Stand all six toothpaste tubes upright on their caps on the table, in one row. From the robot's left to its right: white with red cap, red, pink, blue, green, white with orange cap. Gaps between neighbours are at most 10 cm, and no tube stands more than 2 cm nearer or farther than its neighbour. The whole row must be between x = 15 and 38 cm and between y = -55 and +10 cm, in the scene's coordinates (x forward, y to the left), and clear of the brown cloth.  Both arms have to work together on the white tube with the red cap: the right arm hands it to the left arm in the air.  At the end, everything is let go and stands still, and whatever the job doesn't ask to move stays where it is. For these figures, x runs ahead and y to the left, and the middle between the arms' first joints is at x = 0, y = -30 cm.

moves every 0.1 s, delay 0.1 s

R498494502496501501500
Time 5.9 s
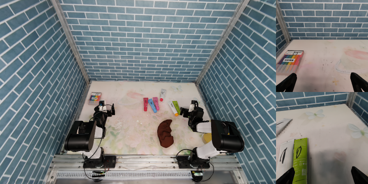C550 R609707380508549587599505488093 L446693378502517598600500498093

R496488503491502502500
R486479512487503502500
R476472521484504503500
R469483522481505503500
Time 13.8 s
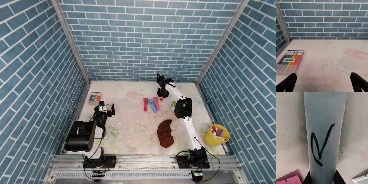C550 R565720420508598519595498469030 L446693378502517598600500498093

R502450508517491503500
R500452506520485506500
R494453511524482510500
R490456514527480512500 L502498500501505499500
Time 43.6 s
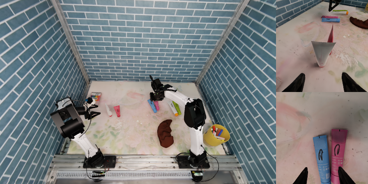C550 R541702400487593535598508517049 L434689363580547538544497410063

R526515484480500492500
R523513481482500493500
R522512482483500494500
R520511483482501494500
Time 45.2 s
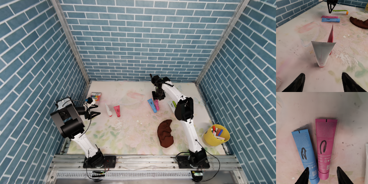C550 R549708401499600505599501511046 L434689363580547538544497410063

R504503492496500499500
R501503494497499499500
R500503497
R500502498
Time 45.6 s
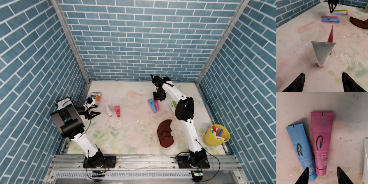C550 R550708399500600502599500511046 L434689363580547538544497410063

hold
hold
R499499501
hold
R500499502
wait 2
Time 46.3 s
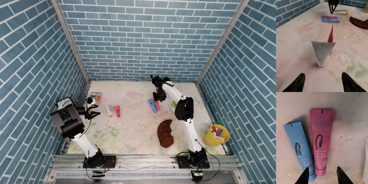C550 R550709398500600501599500511046 L434689363580547538544497410063

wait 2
R499506508501501500500
R499514514502502500500
R499520518502503500500
R501523518501504500500
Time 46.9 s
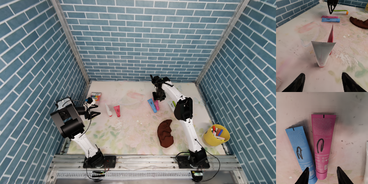C550 R549711400500600502599500511046 L434689363580547538544497410063

R502520513500503500500
R502516507499503500500
R502514500497502499500
R501513499497502499500
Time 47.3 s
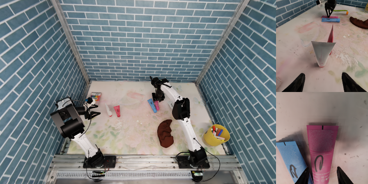C550 R550718404500600501600500510046 L434689363580547538544497410063

R501513498497502500500
R502512496496502500500
R502509496497502500500
R502510496497502500500
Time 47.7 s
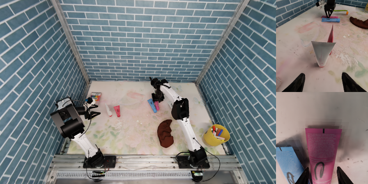C550 R549720404500600500600500510046 L434689363580547538544497410063

R502508497497502499500
R501507497
R501506498
R502503497
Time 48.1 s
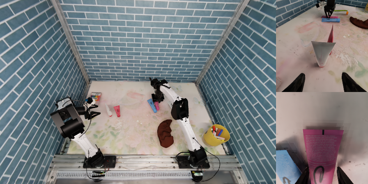C550 R549722404500600499600500510046 L434689363580547538544497410063

R502502497499502500494
R501502497499502500494
R501502498499501500489
R501500498499501500489
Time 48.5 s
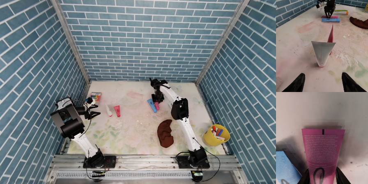C550 R549723404500600498600500509039 L434689363580547538544497410063

R502500499500500499489
R502500499500500499494
R502500499500500499494
R502500499500500499494
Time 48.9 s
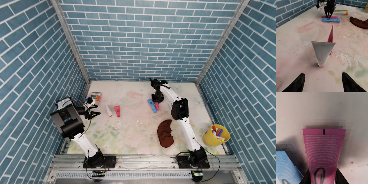C550 R549723404499600498600501508036 L434689363580547538544497410063

R502500499499500499504
R502500499
hold
R500495502502500500500
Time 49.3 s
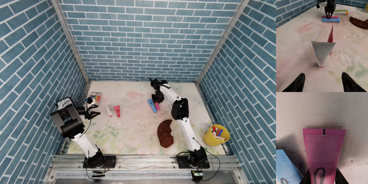C550 R550723403500600497600500508036 L434689363580547538544497410063

R500491504503500500500
R499482507506500501500
R499472509508500501500
R499461511511500501500
R498449514513500501500
